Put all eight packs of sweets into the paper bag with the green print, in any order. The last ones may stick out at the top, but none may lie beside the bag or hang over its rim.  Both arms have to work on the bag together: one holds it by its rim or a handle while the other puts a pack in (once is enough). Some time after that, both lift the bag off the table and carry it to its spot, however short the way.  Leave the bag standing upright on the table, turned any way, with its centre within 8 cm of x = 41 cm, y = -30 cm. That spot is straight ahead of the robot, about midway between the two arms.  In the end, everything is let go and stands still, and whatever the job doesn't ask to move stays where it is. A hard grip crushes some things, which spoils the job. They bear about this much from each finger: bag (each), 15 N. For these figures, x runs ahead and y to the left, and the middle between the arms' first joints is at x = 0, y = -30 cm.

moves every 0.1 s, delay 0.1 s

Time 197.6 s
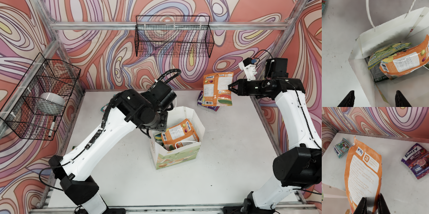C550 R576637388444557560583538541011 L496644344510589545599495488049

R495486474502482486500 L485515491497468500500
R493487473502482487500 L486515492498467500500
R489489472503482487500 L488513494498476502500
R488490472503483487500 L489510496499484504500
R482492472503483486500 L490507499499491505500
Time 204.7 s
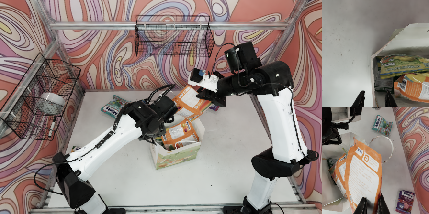C550 R533617356439570537520468593011 L491660345494590543596493526024

L500501500500500501495
L500501500500500501495
hold
hold
hold
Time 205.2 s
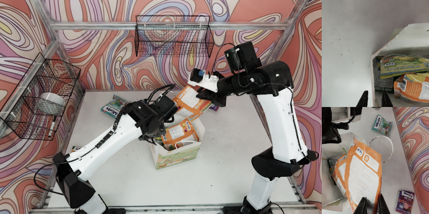C550 R533617356439570537520468593011 L491660345494590543596493526017

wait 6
L499500500500500500489
L499500500500500500489
hold
hold
hold
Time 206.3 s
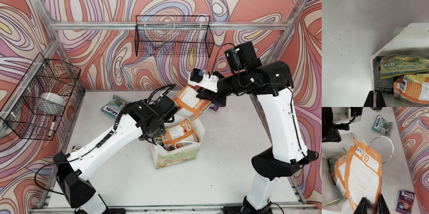C550 R533617356439570537520468593011 L491660345494590543596494526004

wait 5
R494498508505495501500
R487497516510490501500
R482498522512487501500
R479501525513487501500
R483513520506490497500
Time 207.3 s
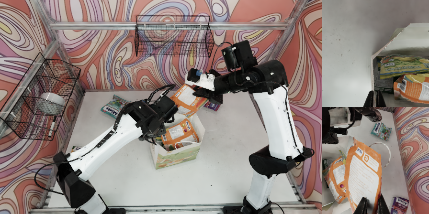C550 R529617359436567536512462592011 L491660345494590543596494526004

R487524515500494494500
R488534511495497492500
R491542508491500491500
R491542505492501491500
R492536506494501492500
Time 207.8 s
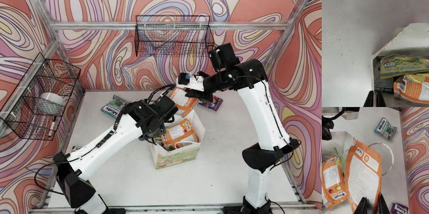C550 R524628365438572529503465594011 L491660345494590543596494526004

R494527506497502494500
R497514504499502496500
R497515503499502496500
R498514501499502496500
R498517501498502496500
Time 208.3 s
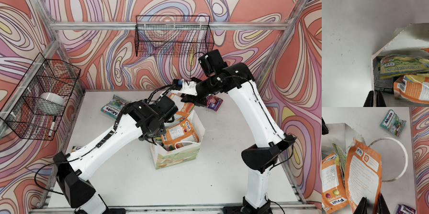C550 R522636367441576526501469595011 L491660345494590543596494526004

R499515499499502496500
R500510499500502497500
R500508499500502497500
R502504499501502497500
R503504499501502497500
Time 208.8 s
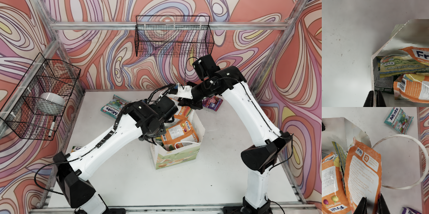C550 R519643367443579523500472596011 L491660345494590543596494526004

R504504498501502497500
R504503498501502497500
R505501497501503497500
R506500497501503497500
R506500497501503497500
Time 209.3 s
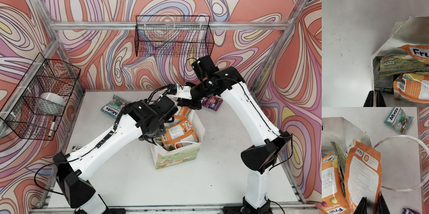C550 R519644368443579523499472596011 L491660345494590543596494526004

R506499496501502497500
R506499496501502497500
R506498496
R506499497
R504499498
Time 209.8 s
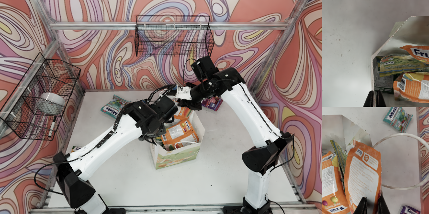C550 R519644367445579525500471596011 L491660345494590543596494526004

R503500498
R502501499
hold
R500503499
R499505499
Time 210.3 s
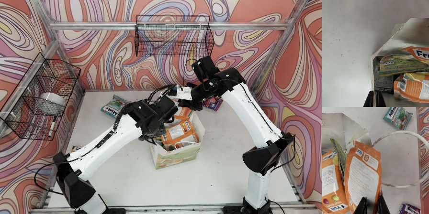C550 R520644367445580525501471596011 L491660345494590543596494526004

R498507500
R497509500499499499500
R497512501
R496513501
R496514500
